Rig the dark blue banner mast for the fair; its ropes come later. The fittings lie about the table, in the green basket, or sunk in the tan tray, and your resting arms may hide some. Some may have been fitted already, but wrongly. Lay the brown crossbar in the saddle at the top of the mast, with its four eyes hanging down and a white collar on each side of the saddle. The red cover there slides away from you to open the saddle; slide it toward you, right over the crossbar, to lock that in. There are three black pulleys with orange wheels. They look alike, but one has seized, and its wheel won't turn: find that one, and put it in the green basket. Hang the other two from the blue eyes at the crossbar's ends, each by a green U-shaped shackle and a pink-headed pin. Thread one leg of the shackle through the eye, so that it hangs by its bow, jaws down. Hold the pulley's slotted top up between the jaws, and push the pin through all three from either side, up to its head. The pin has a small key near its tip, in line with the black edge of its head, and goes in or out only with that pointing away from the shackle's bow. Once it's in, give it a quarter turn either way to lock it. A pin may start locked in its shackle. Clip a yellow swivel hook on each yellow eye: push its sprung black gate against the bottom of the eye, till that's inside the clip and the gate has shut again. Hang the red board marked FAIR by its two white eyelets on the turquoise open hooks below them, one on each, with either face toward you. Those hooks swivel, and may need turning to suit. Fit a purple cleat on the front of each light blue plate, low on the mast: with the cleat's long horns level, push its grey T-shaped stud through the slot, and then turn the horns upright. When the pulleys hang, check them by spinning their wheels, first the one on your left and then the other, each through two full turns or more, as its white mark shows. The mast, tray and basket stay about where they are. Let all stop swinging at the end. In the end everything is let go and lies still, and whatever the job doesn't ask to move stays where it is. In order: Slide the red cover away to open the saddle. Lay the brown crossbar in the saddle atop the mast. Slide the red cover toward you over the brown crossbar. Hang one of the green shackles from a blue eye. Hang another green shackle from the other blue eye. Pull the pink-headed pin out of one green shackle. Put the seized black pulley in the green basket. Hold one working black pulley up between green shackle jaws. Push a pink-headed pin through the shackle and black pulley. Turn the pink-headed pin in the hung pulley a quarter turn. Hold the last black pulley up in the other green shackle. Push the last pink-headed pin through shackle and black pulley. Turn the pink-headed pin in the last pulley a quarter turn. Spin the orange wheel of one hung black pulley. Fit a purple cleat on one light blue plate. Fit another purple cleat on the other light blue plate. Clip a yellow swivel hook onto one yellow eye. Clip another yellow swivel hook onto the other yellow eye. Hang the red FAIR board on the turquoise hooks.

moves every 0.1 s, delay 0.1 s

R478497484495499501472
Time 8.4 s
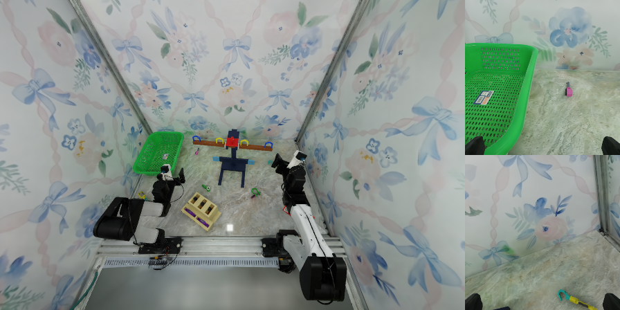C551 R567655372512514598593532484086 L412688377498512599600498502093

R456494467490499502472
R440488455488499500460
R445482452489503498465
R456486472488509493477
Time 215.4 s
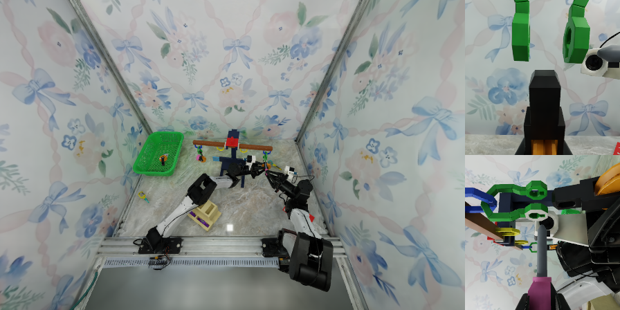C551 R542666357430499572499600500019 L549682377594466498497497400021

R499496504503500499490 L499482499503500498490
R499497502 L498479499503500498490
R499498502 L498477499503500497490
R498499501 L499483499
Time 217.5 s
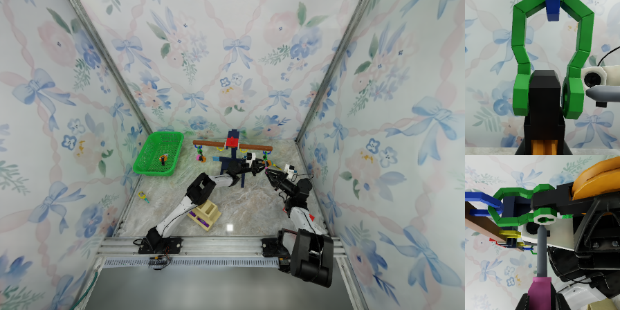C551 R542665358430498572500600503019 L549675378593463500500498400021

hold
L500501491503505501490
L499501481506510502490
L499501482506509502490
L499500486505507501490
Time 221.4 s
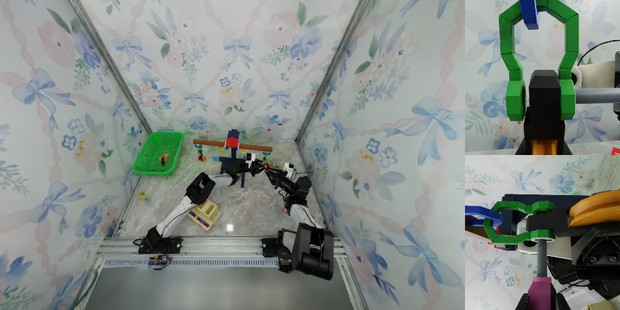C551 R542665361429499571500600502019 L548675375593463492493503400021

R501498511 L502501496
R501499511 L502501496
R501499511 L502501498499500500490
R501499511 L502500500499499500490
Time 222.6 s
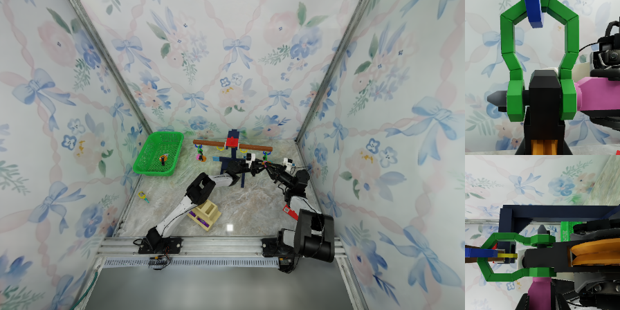C551 R542665369428499570500600501019 L548675377593463496496502400021

R501499507 L500500502
R501498505
R501497505
R501497505 L500498500
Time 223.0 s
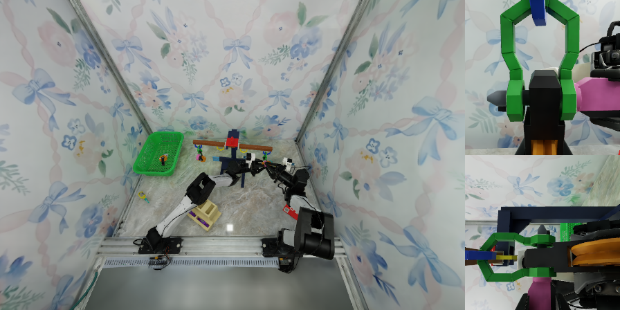C551 R542666369428500570500600500019 L548675377593463496496501400021

R501497505 L501498500
R501496505 L501497499
R501496504 L501497499
R502496503 L501497498
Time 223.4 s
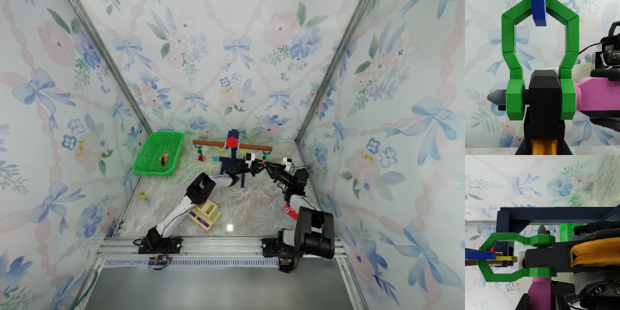C551 R542666370429500570500600500019 L548676378593462498498500400021

R502496502 L501497498
R502496502 L501497498
R502497502 L501498497
R501497502 L501498497
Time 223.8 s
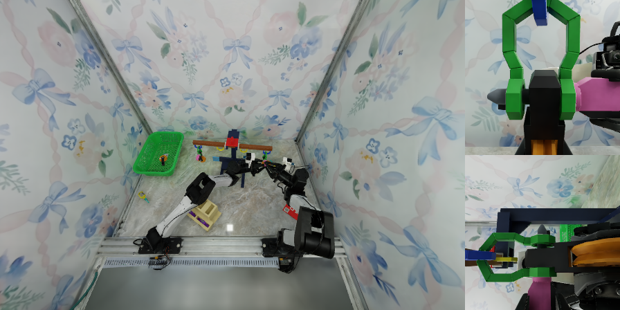C551 R542666370429500570500600500019 L548675378593463499498499400021

R501498501 L501499497
R501498501 L501499497
R501498501 L501499497
R501498501 L501498497
R501498501 L501498497
R501498501 L500499497
R501498501 L500498497
R501498501 L500499497
R501498501501500500531 L500499497
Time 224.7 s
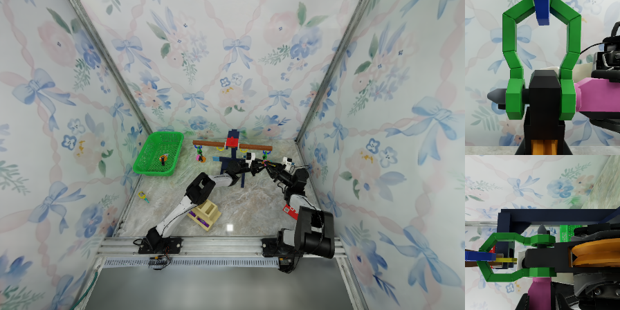C551 R542666370429500571500600500023 L548675377593463498497499400021

R501498501501500500531 L500499497
R500498499501500500522
R498497497 L497498507500497499490
R498497497 L497499507500497499490
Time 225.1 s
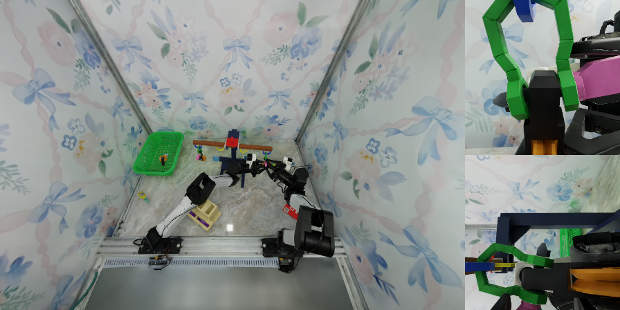C551 R542666371430500572500600500049 L549675375593464495494500400021

R498497497 L497499507500497499490
R498497497 L498499507500497499490
R498497497 L498499506500497499490
R504497485 L498499506
R510498473 L498499506
R509500468506502495500 L498499506
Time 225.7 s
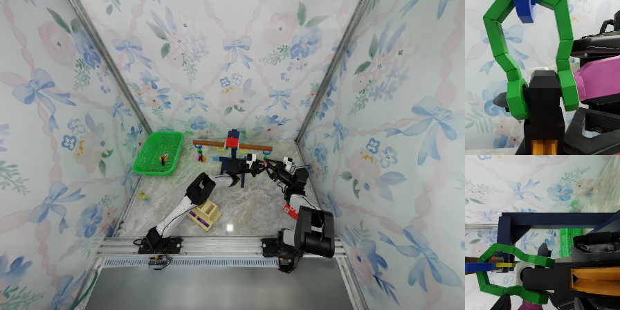C551 R545664368433498574501600504049 L549675375593463494494502400021

R506505468509504490500 L499500507498498499490
R497509478515510479500 L499500507498498500490
R495511486519517471500 L499500507498498500490
R496513495521524463500 L499500507498498500490
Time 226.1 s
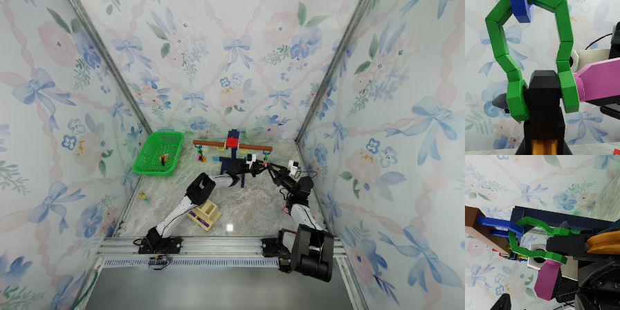C551 R545661362439495579517597520049 L549675375593463494494502400021

R498516499521527459500 L499501506
R504521504517531455500 L499500505
R509524506514534453500 L500501503
R510524506511535450500 L500501502
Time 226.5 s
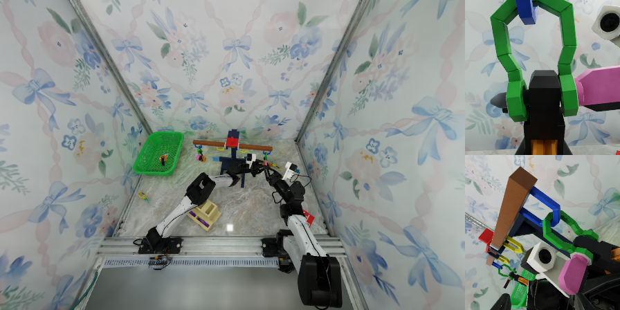C551 R540659360456492590558574534049 L549675375593463495496502400021

R512524505508537448500
R515525505504537447500
R516523504502537446500
R519521507499533452500
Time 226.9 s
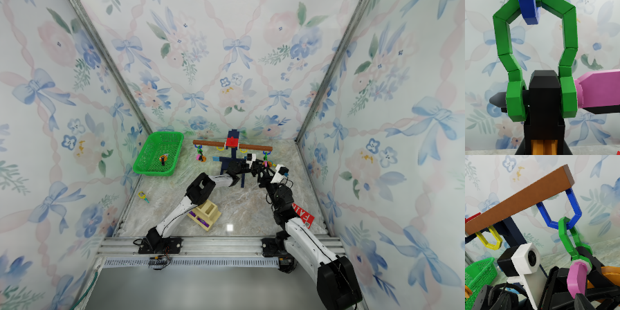C551 R538661360481495598592535519049 L549675376593463496496501400021

R518515510499528460500
R518506514500519474493
R513496517502511486493
R508488518504505494490
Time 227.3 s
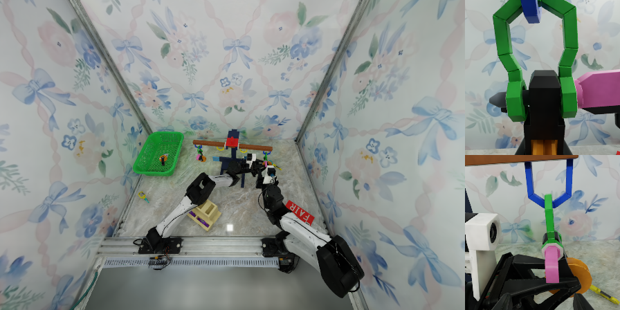C551 R541668364502503600600502498043 L549675376593463496496501400021

R504489520504502498493
R502493517502500499494
R499495514
R497495509502497500500
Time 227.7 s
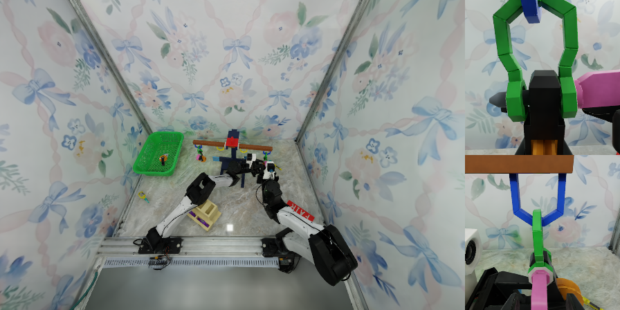C551 R544666369508501600600499492035 L549675376593463496496501400021

R495496505502496500500
R495498503501496500500
R495498502501496500500
R495500502500496500500
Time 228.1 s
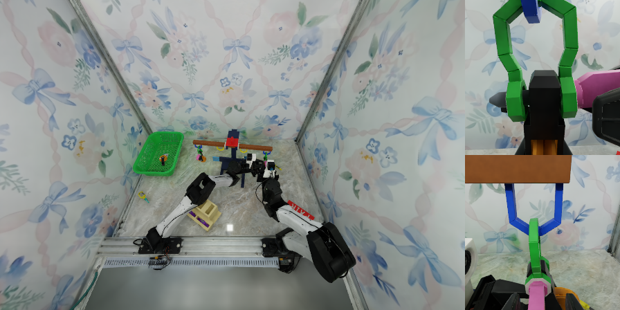C551 R544665370508500600600500492035 L549675376593463496496501400021

R495500502500496500500
R496500502500497500500
R497500502
R498500501
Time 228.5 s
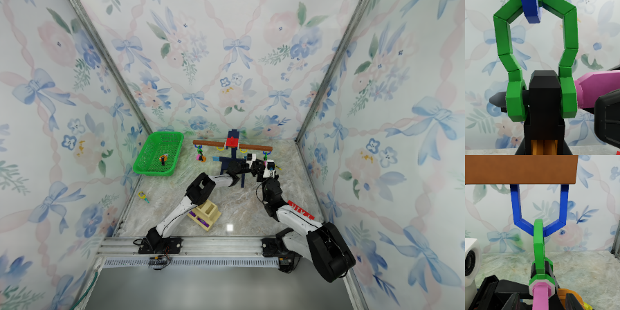C551 R543665371505500600600500495035 L549675376593463496496501400021

hold
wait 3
R501498496
R500495493500499500500
R500496493
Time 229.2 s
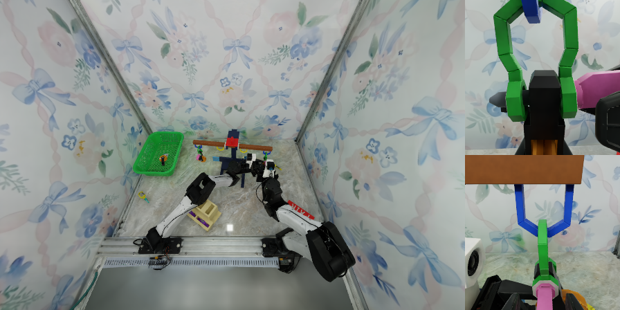C551 R542665370505499600600500495035 L549675376593463496496501400021

R500498494
R499504497
R498508498496499499500
R498507498497500499500
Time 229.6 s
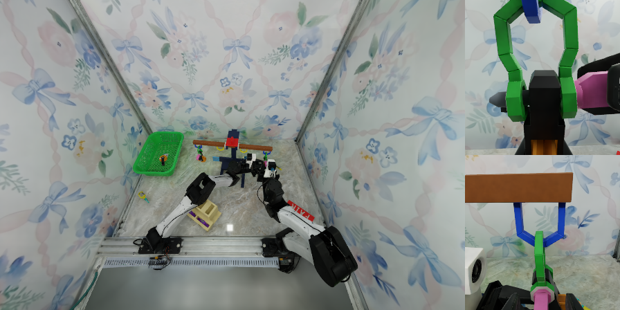C551 R543663369505498600600501495035 L549675376593463496496501400021

R498505498
R499504498
R500502498
hold
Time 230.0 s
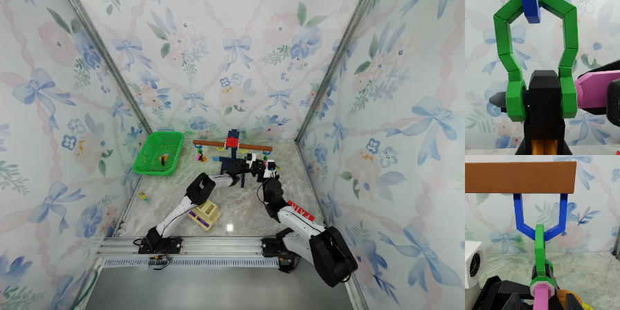C551 R543664369504500600600500496035 L549675376593463496496501400021

hold
R499502500500500500472
R500502500500500500472
R501502500500500500486
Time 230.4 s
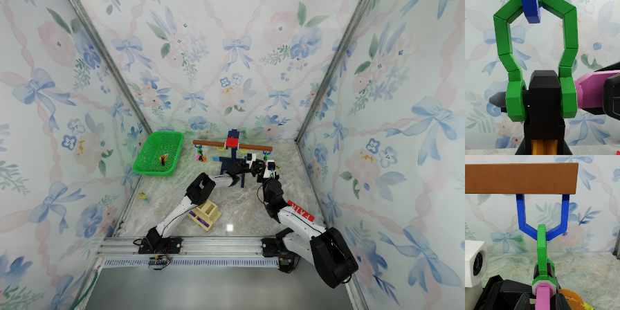C551 R543664369505500600600500495009 L549675376593463496496501400021

hold
hold
hold
hold
hold
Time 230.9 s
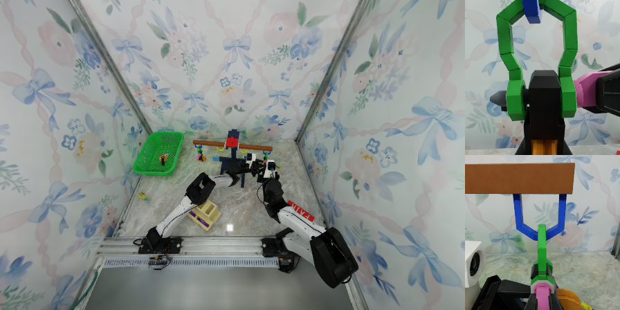C551 R543664369505500600600500495009 L549675376593463496496501400021

hold
hold
R500501502500500505500
R502501504500500510500
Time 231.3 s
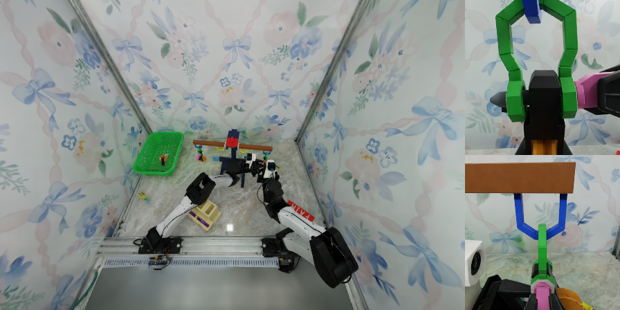C551 R543664369505499600600500495009 L549675376593463496496501400021

R501501504500500524500
R501501503500499536500
R501501502501499546500
R500501502501499553500
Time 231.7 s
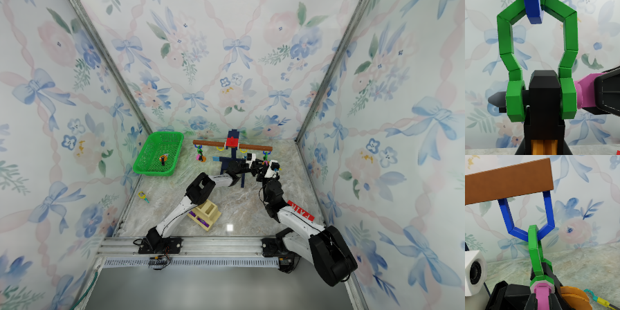C551 R543664369505499600594533496009 L549675376593463496496501400021

R500501502501499556500
R500500502501499558500
R500500502501499559500
R500500502501499560500
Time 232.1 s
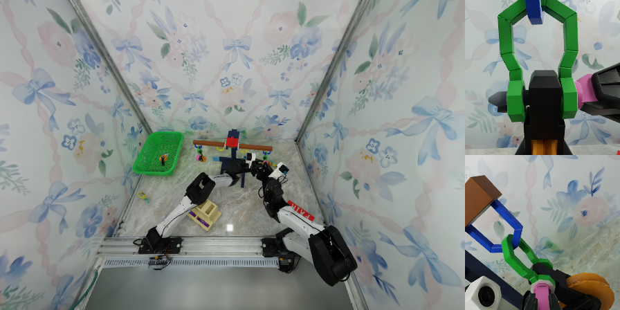C551 R543664370505499600568573497009 L548675376593463496496501400021

R499500502501499558500
R499500502501498556500
R499500502501499545500
R499500502500499534500
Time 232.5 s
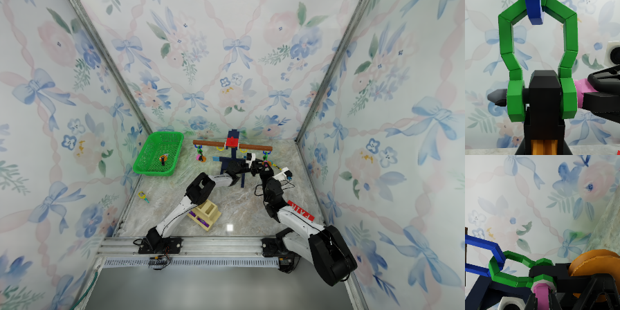C551 R543665370505499600518598500009 L548675376593463496496501400021

R499499502500499521500
R499499502500499512500
R499499502499499506500 L501501500500500500521
R499499502499500503500 L501501500500500500521
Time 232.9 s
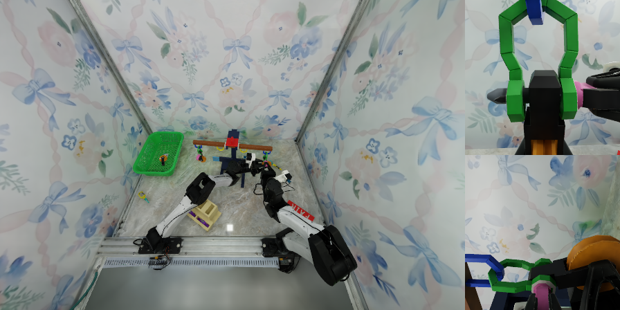C551 R543665370504500600504600500009 L548675376593463496496501400033

R499499502 L501500500500500500516
R500497502
R501497502
R501496501
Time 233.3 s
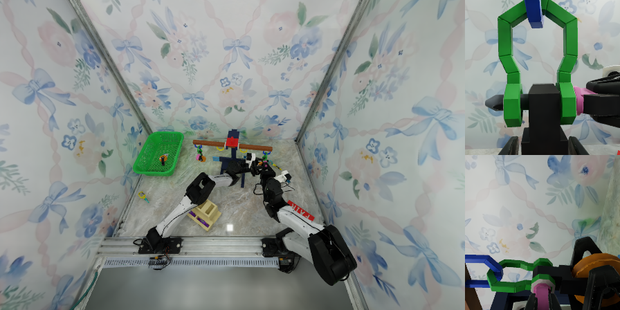C551 R543665370504501600503600499009 L548675376593463496496501400041

R501497501 L493508502
R501497501 L486515504
R501497500501500500534 L479522503
R501497500501500500534 L474529501
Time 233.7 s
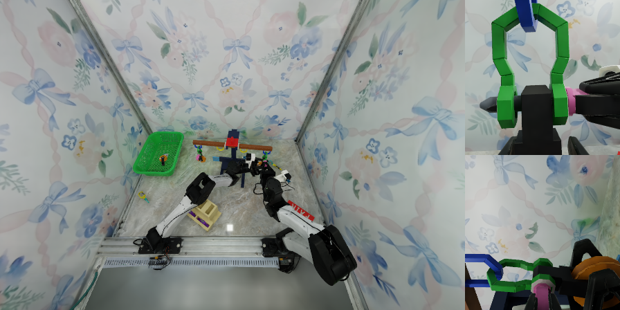C551 R542665370504501600503600499031 L546677376593463496496501400041

R499498486501500500520 L473527501
R498498472 L474519499
R499501467 L482508497
R501511468497501498500 L489502496
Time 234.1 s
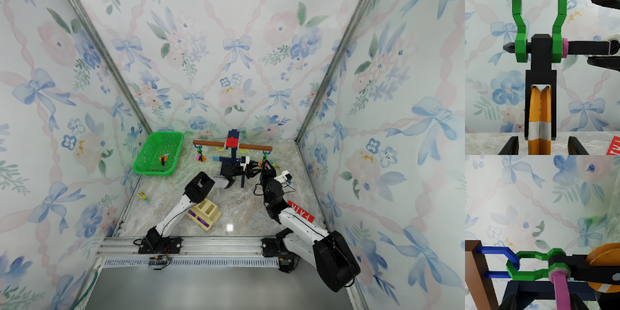C551 R541660364502495600500600505041 L540684377593464497497500400041

R505520482494503496500 L494497496
R504523491493502496500 L495498498
R504523497494502496500 L496500498
R502521498494502496500 L497501499
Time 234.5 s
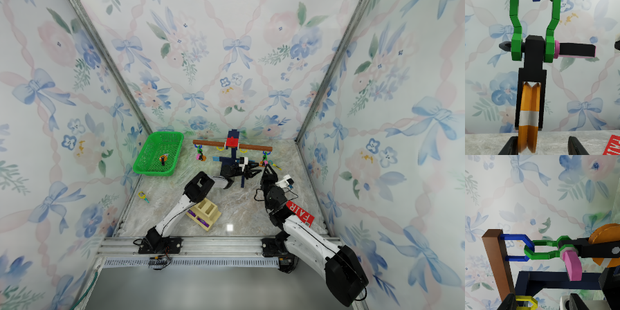C551 R542660360503496600500600504041 L539683376593463496496501400041

R502519498495501497500 L498502501
R502517498496501497500 L498502502
R501515498496501497500 L499501501
R500509499
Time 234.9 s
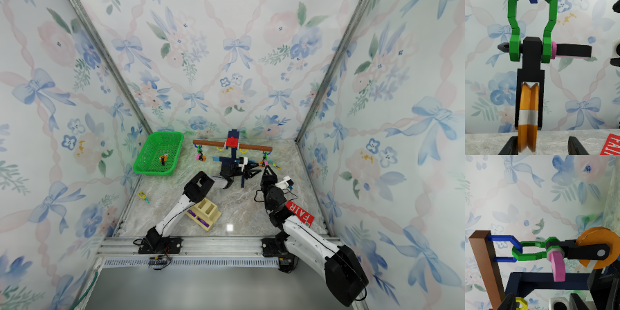C551 R542664360504500600502600500041 L538683376593463496496501400041

R499502500
hold
hold
hold
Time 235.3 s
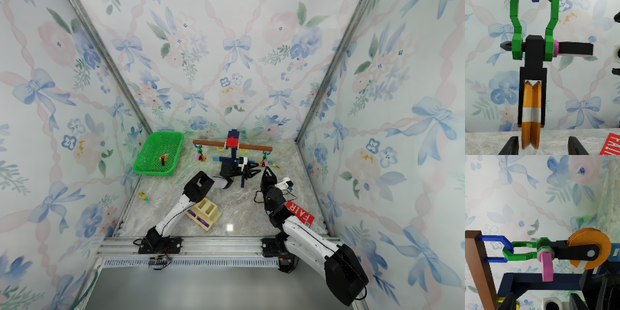C551 R542665360504501600503600499041 L538683376593463496496501400041

hold
hold
hold
hold
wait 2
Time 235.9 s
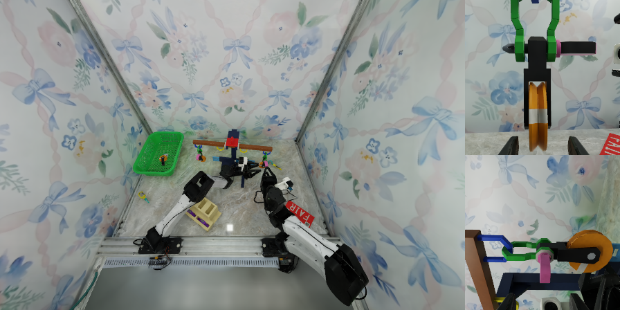C551 R542665360504501600503600499041 L538683376593463496496501400041

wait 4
R505500497497498486500 L495499483500500507500
R510501493494497471500 L490497465500500513500
R514501490491494459500 L475490465500495515494
R515503489489492452500 L468480471503491512494
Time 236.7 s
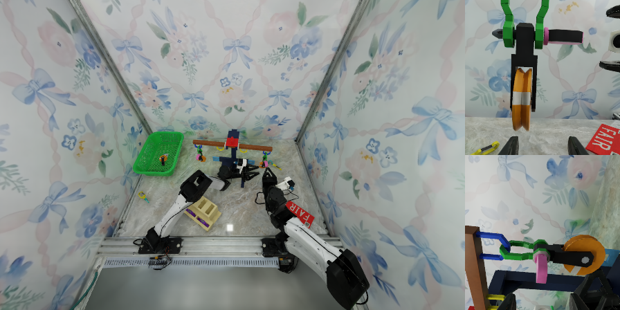C551 R546663357504504600527596495041 L532681367597475499498496400037

R512510489485489448500 L454481490503483508467
R509518489482487446500 L445488506500477506471
R508519488481484446500 L437498518498472505479
R509520486481481447500 L432502525497469504500
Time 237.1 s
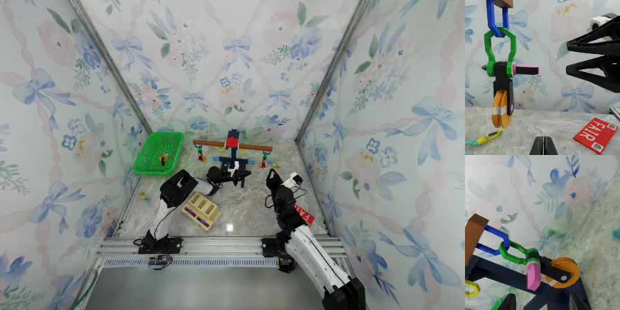C551 R552664354501516599570570488041 L514675364597482519518496402000

R510518484483478449500 L431507524498468504500
R509516482484475450500 L431510523498469504500
R506515481486472453500 L429512522499469504500
R503513481487469455500 L428511522500469504500
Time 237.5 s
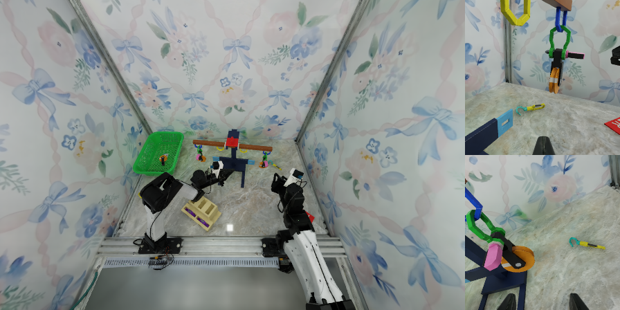C551 R560667350498533594596527492041 L491679370587490548548493412000

R499510483491471465500 L427509520500469505500
R494507486494474474500 L428508519501469505500
R489506491496480485500 L427508518500470506500
R488503495498486492500 L427511519499470506500
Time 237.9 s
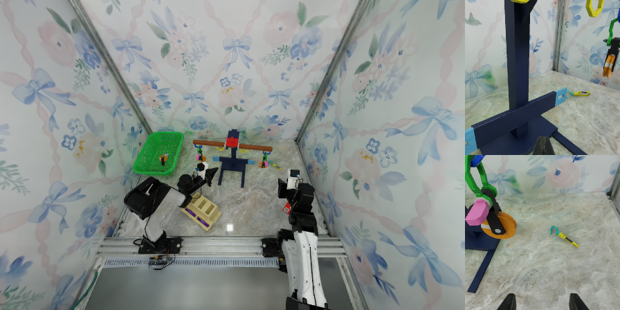C551 R561670346491542590600501510041 L468681374568495573573495432000

R490499497500491497500 L428513518498471507500
R494496499501495499500 L430515517496472508500
R496495500501496501500 L445515513496478507500
R497494500502497501500 L460513509496483506500
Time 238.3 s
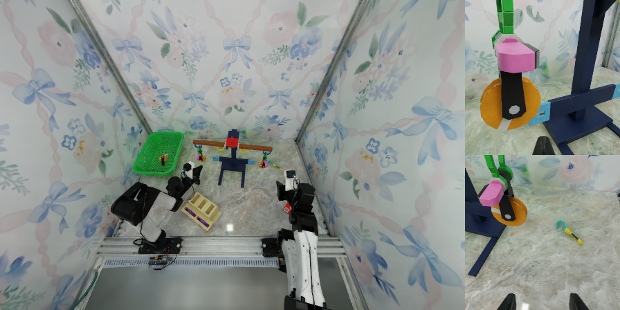C551 R560671346487543589599498515041 L448682378547498588588498453000

R498495500 L479513506497491504500
R499497500 L490512503497496503500
R499498500 L496509502498498502500
R500498500 L498509501498499502500
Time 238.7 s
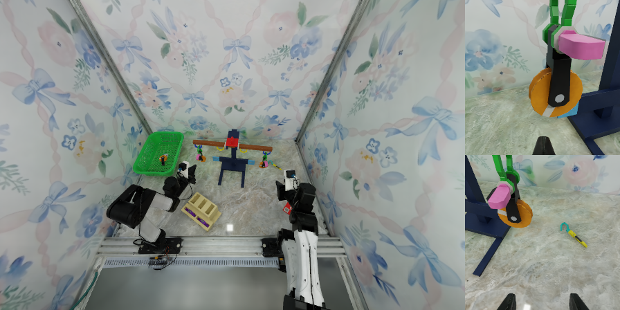C551 R559670346485543589599499517041 L443683379541501591591500459000

R501498500 L499508501
R501498500 L499508501
R501498500 L499507501
L499507501
